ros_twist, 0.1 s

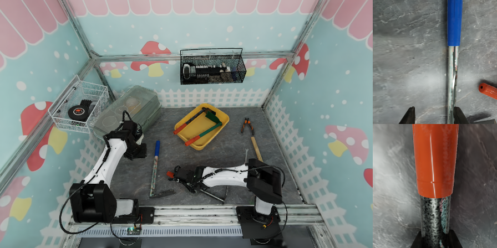R 135 6 17, 20 5 -98, 88 -45 15, 22. L 257 281 139, 16 -11 -98, 1 -99 11, 39. Camera -122 42 882, 62 0 -78, -1 -100 0

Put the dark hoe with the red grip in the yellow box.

right_twist: {linear: {x: 0.003, y: 0.003, z: 0.115}, angular: {x: 0.00, y: 0.00, z: 0.00}}
right_gripper: {position: 0.000}
left_twist: {linear: {x: 0.000, y: 0.000, z: 0.000}, angular: {x: 0.00, y: 0.00, z: 0.00}}
left_gripper: {position: 0.040}
